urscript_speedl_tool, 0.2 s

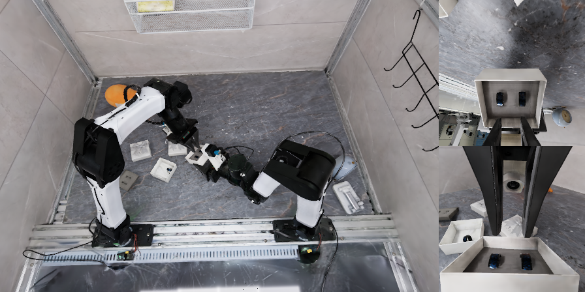R -79 751 368, -81 22 55, 56 0 83, 69. L -102 701 387, 42 85 -33, 58 4 82, 21. Camera 829, -2 87 49, 100 2 0

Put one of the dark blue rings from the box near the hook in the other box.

speedl(in_tool([0.000, 0.000, 0.000, 0.00, 0.00, 0.00]), a=5) # right
rq_move(82) # right
speedl(in_tool([-0.003, 0.002, 0.046, -0.01, 0.00, 0.00]), a=5) # left
rq_move(200) # left
